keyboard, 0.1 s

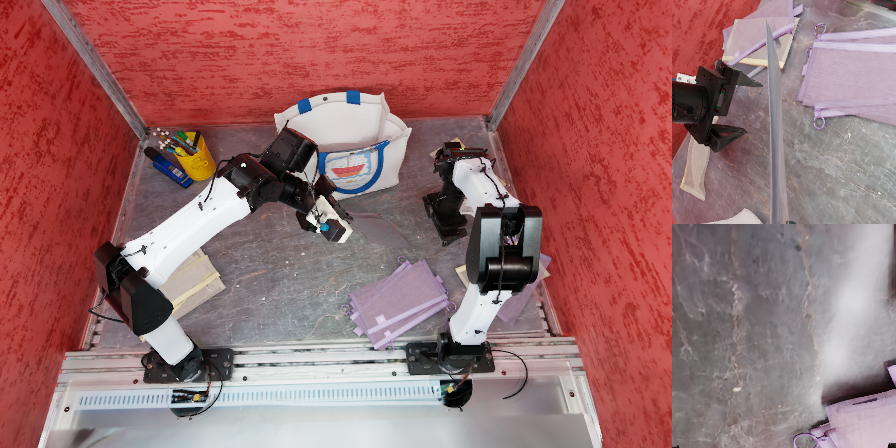R 259 843 430, -1 99 -12, 23 -12 -97, 88. L 18 658 361, 77 63 -8, -56 61 -55, 2. Camera 934, -1 88 47, 100 1 0

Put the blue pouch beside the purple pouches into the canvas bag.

R> d18 r7 s17 e6 l3 L> a6 r25 w7 q3 l1 x2
